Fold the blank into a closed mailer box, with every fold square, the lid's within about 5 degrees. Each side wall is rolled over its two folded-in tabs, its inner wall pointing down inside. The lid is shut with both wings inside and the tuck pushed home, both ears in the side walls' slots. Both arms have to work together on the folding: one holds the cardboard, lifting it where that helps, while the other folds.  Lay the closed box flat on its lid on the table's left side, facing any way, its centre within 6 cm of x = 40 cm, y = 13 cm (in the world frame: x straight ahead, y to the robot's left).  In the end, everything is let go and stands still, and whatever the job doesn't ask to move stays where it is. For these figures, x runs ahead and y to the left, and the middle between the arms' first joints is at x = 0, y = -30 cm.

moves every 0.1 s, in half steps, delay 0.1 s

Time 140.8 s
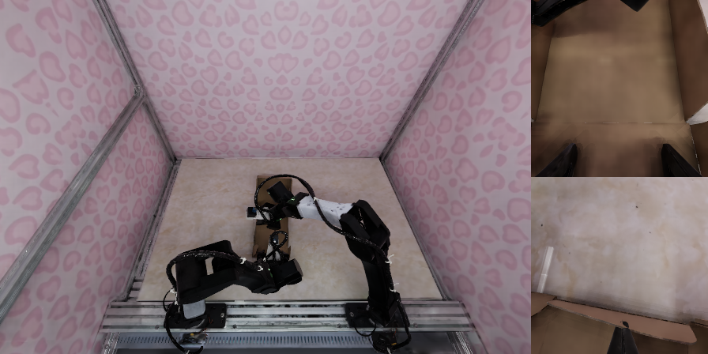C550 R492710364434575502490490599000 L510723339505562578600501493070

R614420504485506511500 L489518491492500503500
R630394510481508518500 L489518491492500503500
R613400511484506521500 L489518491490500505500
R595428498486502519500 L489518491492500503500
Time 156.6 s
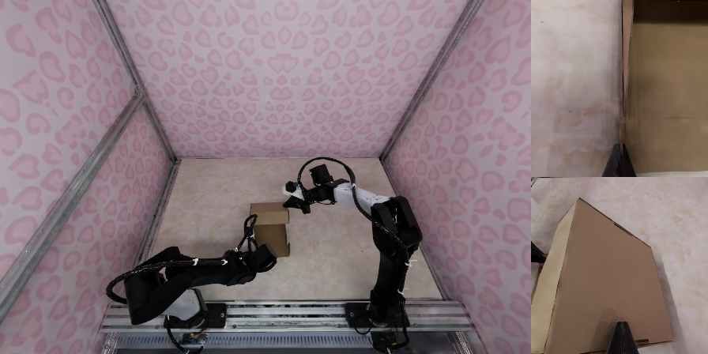C550 R521695375416554500503504600000 L489719339501575566600496503000

R498516451
R497514458
R497516460
R498518463
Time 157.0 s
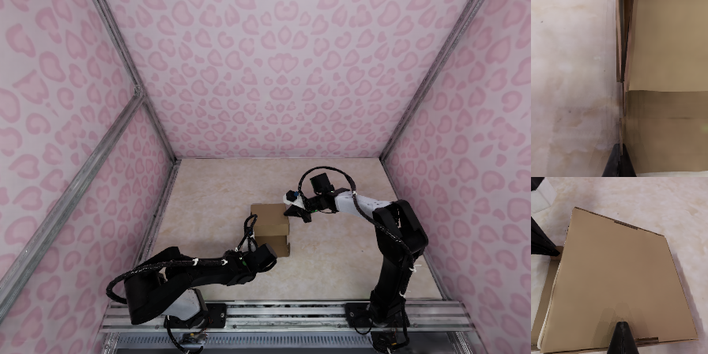C550 R521699369416554500502504600000 L489719339501575566600496503000

R497510473
R499508477
R499506480
R500510476
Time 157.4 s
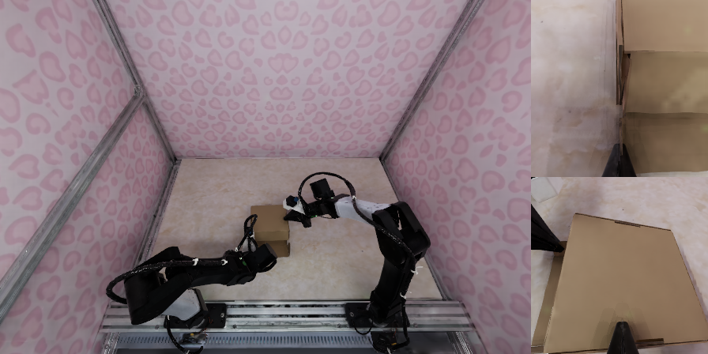C550 R521702366416554500503503600000 L489719339501575566600496503000

R499506480
R499506480
R499506480
R499510477
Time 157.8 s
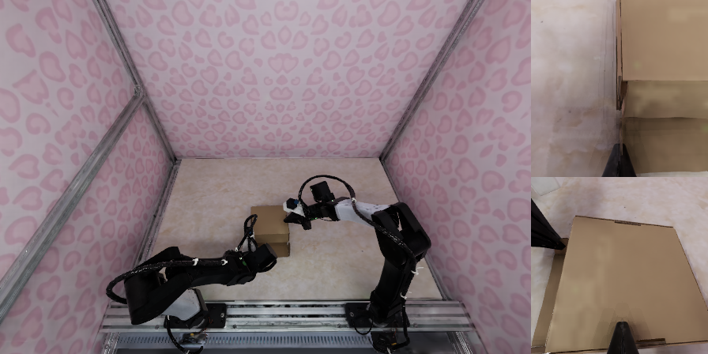C550 R521703364416554501503503600000 L489719339501575566600496503000

R499510477
R499504480
R500500484
R499498486
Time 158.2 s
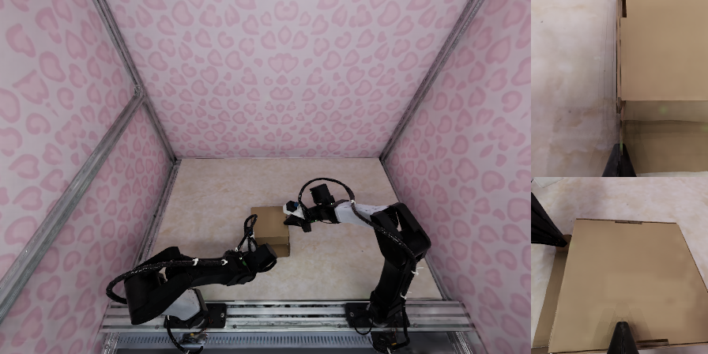C550 R521705363416554501503503600000 L489719339501575566600496503000

R499496486
R499496486
R499498486
R499498489
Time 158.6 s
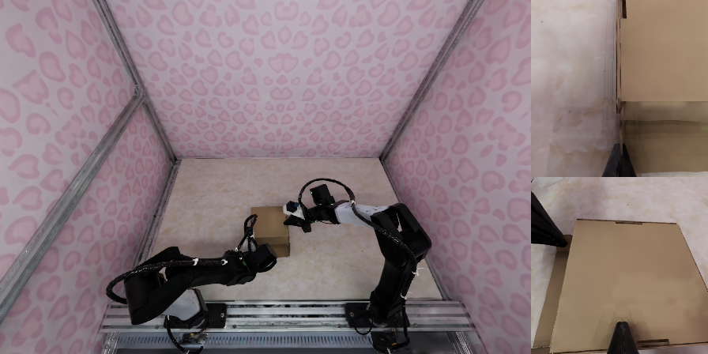C550 R521705362416554501503503600000 L489719339501575566600496503000

R500500494
hold
hold
hold
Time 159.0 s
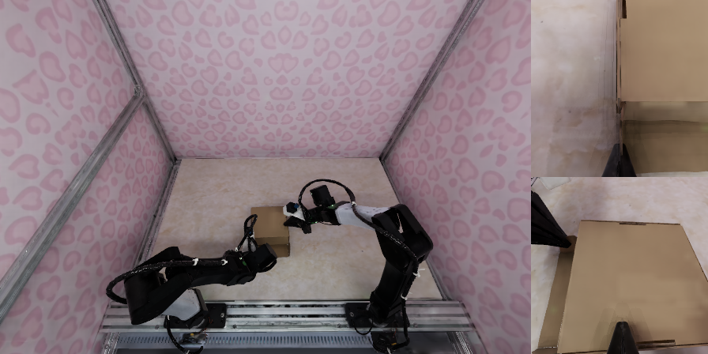C550 R521705361416554501503503600000 L489719339501575566600496503000

hold
R500506497
R500512494
R500518494 L500502500
R500520494
R498516499
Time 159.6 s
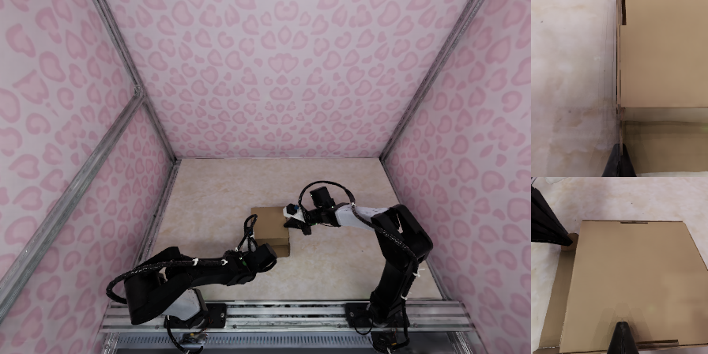C550 R521706360416554501502503600000 L489719339501575566600496503000

R502518501
R502520504
R503526505 L497504500
R505532507 L493504499
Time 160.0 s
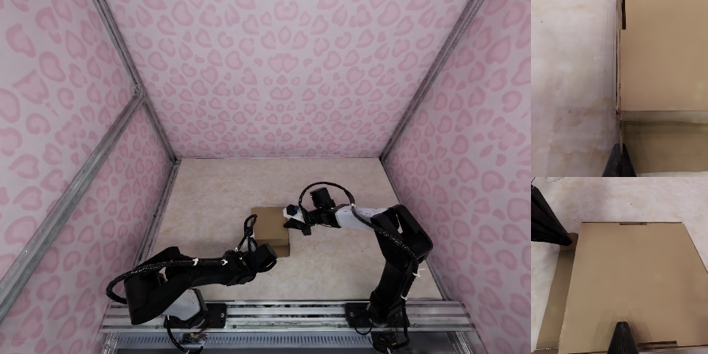C550 R521706361415553502502501600000 L489719339501575566600496503000

R505532504 L493504499
R506530502 L493504499
R506526502 L493504499
R506526502 L494504498
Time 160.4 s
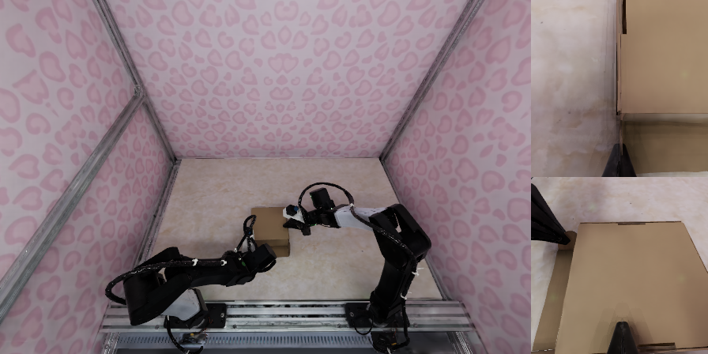C550 R520707361415553502502501600000 L489719339501575567600495503000

R504526501 L494504498
R506526500 L494504498
R506520500 L495504496
R506520500 L495504496
